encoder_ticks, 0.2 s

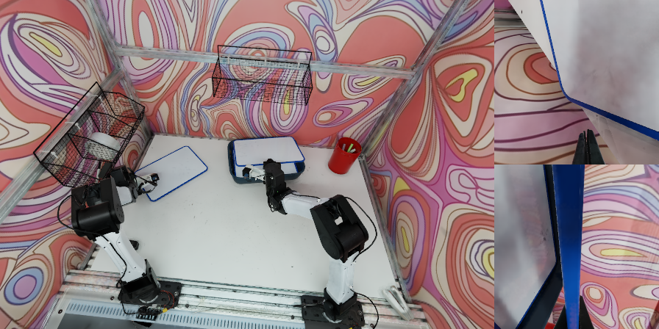R joints 34 114 64 33 28 -85, 498 -75 151, 97 7 -24, 24 6 97, 6. L joints 28 110 50 22 -2 89, 415 531 29, 67 40 -62, -54 -31 -78, 0. Camera -116 -9 881, 63 3 -78, 8 -100 3
2431,3343,2780,2426,2367,1084,6,2363,3304,2617,2300,2028,3065,0

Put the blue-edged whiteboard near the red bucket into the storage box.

2424,3399,2773,2487,2353,1082,0,2363,3304,2617,2300,2028,3065,0
